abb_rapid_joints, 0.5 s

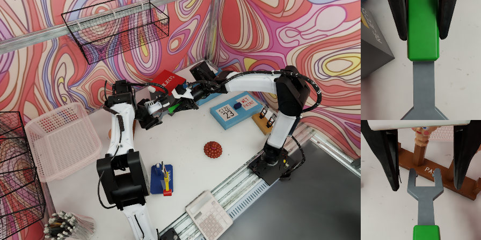R joints 18 99 71 -17 -49 -46, 379 -51 187, 22 86 -46, 97 -17 15, 20. L joints -24 118 109 -61 34 75, 396 31 177, 5 -64 -77, -97 16 -20, 63. Camera -49 218 805, 48 -33 -81, -59 -81 -1
T_ROB_R: MoveAbsJ [18.0,99.1,71.0,-16.8,-49.3,-46.4], vmax, fine, tool0;
T_ROB_R: g_MoveTo 19.7;
T_ROB_L: MoveAbsJ [-24.3,117.9,109.4,-60.8,34.5,74.6], vmax, fine, tool0;
T_ROB_L: g_MoveTo 62.7;

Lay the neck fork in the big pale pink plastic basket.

T_ROB_R: MoveAbsJ [18.0,99.1,71.1,-16.6,-49.2,-46.4], vmax, fine, tool0;
T_ROB_R: g_MoveTo 0.0;
T_ROB_L: MoveAbsJ [-24.3,117.9,109.4,-60.9,34.5,74.6], vmax, fine, tool0;
T_ROB_L: g_MoveTo 0.0;
